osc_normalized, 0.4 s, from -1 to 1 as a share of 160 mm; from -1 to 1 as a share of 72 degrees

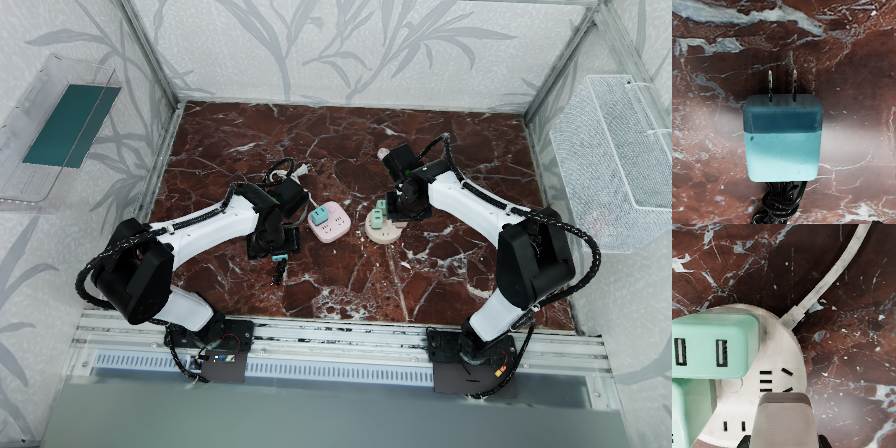R 302 -139 92, 25 2 -97, 8 -100 0, 26. L 193 165 70, 6 1 -100, 21 -98 0, 74. Camera -173 9 922, 47 2 -88, 5 -100 1

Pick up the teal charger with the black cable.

[0.069, 0.070, -0.020, -0.002, 0.006, 0.008, 1.00, 0.194, 0.023, -0.199, -0.010, -0.019, 0.003, -0.60]
